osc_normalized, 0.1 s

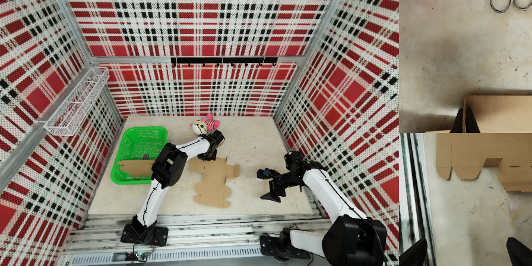R 209 -212 128, 4 57 -82, 100 -9 -1, 86. L 419 51 24, 31 3 -95, -8 -99 -6, 1. Camera -119 70 855, 66 3 -75, 7 -100 2

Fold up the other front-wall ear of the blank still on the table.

[0.000, 0.000, 0.000, 0.000, 0.000, 0.000, -0.99, 0.000, -0.001, 0.005, -0.003, -0.005, 0.000, 1.00]
